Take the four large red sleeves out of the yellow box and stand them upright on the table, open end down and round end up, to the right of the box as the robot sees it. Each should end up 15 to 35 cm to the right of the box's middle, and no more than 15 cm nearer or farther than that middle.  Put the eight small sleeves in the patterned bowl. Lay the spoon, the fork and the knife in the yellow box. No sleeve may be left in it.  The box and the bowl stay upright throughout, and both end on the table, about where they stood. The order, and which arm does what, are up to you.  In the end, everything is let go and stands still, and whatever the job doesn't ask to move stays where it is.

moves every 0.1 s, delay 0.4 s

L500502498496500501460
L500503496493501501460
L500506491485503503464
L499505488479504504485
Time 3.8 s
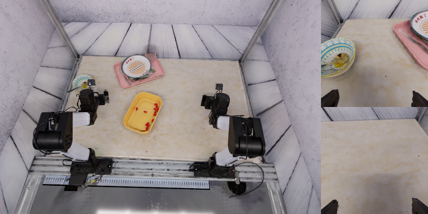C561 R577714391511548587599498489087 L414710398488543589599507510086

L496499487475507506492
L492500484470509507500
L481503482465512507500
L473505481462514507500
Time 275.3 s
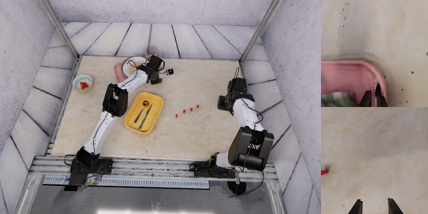C561 R587707371509590542598500479029 L502733438526580554522549416005

L503491506504500498500
L504492505503500498500
L504492505503500498500
L503494503
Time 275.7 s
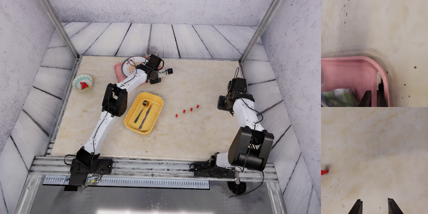C561 R587707371509590542598500479029 L501732438525581554522549416005

L502496502
hold
hold
L500502499
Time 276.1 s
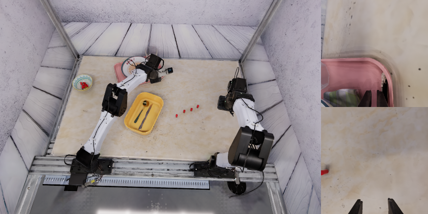C561 R587707371509590542598500479029 L501731439526579555523550417005

L500502499
L500502499
L500502499
L500502499
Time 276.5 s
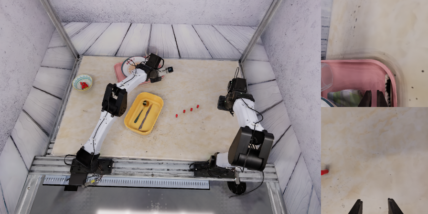C561 R587707371509590542598500479029 L502729440527578557523552418005

L500502499
L500504499
L500506500
L500507500
L500509500
L500511500
L500512499
L499514499
L499516498
L498517497
L498520496
L498519496497500501500
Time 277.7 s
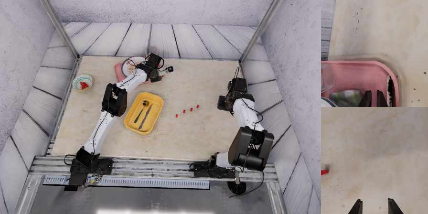C561 R587707371509590542598500479029 L502729440527577557524553418005

L498516497
L498514497
L498514497
L498515497
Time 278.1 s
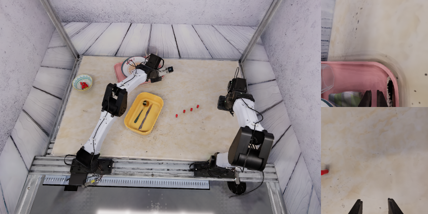C561 R587707371509590542598500479029 L502730440527577558524553418005

L498512497
L498512497
L499511497
L499508498
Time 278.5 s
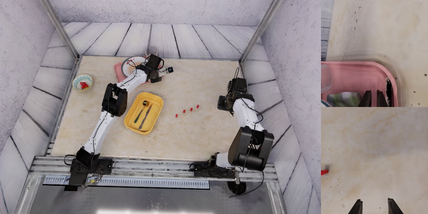C561 R587707371509590542598500479029 L502730440527577558524553418005

L500505500
L500505500
L500505500
L500505500
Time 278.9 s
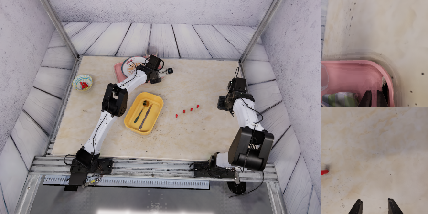C561 R587707371509590542598500479029 L502732440527578557523552418005

L500504500
L500504500
L500504500
L500503500
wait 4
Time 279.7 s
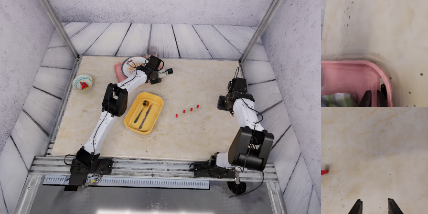C561 R587707371509590542598500479029 L502733440527578556524551417005

L501500499
L501501499
L501503498
L501503498
L501503498
L500503498
L500504498
L500504498
L500503498
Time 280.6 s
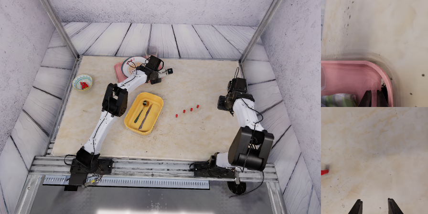C561 R587707371509590542598500479029 L502733440527578557524551418005

L500502498
L500502497
L499502497
L499502496
L499502496
